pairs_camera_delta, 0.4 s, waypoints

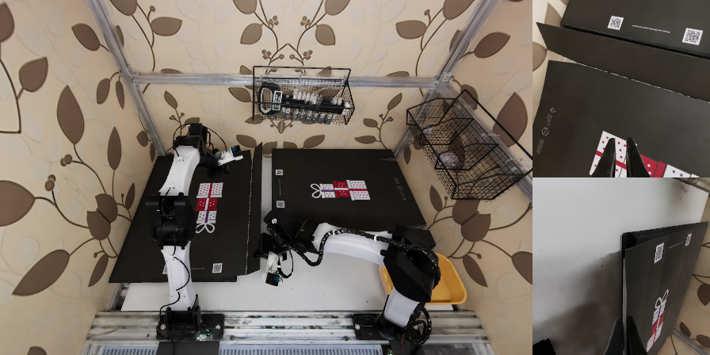R -30 259 813, -65 49 58, -76 -42 -50, 2. L -150 -26 936, 47 28 84, 31 84 -45, 9. Camera 885, 1 -64 -77

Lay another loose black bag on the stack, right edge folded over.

R: position x=-28 y=+3 z=+2 rotation rx=-0.4 ry=-2.3 rz=-0.5 grip=-2 | L: grip=-1
